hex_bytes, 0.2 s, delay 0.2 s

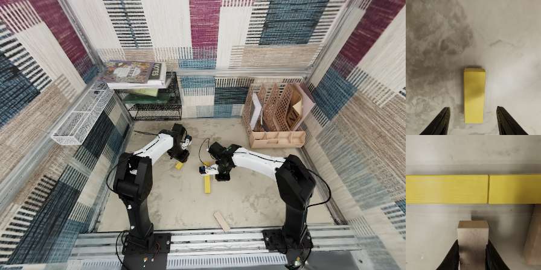R 78 763 323, -16 99 -1, -2 1 100, 29. L -132 743 431, 8 99 13, 85 0 -53, 57. Camera 797, -1 78 63, 100 1 0

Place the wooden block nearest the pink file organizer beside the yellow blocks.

83E7F7809800800800CCD800800800800800800600
